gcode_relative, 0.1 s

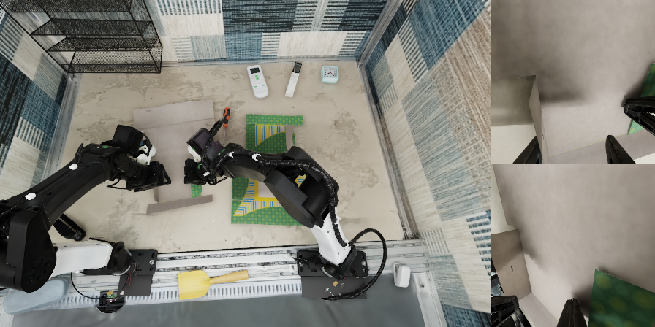R 246 136 15, -11 66 -74, 11 -73 -67, 0. L 229 214 40, 4 -30 -95, 16 -94 30, 52. Camera -11 -49 807, 37 0 -93, 1 -100 1

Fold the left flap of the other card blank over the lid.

T2 G91 G1 X0.7 Y-1.8 Z-1.6 A-3.5 B-0.7 C-0.5 S38.9
